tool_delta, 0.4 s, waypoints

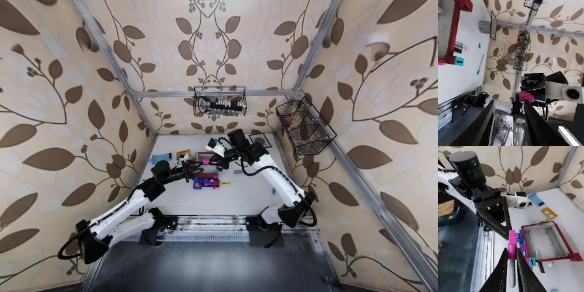R -51 549 354, -85 53 4, 15 16 98, 13. L -105 581 344, 91 11 39, 4 -98 18, 44. Camera 896, -2 77 64, 100 2 0

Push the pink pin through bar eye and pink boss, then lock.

R502496501501501499487 L496523512493500502501
